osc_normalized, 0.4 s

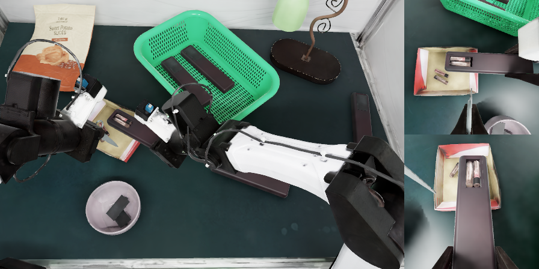R 314 67 83, 37 55 -75, 85 -52 3, 47. L 293 190 160, 48 -34 -81, -50 -87 7, 4. Camera -7 6 728, 47 -5 -88, -1 -100 5

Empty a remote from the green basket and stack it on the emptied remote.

[0.007, -0.008, 0.002, -0.008, -0.009, -0.013, 1.00, -0.015, 0.000, -0.012, 0.004, 0.017, 0.002, 1.00]
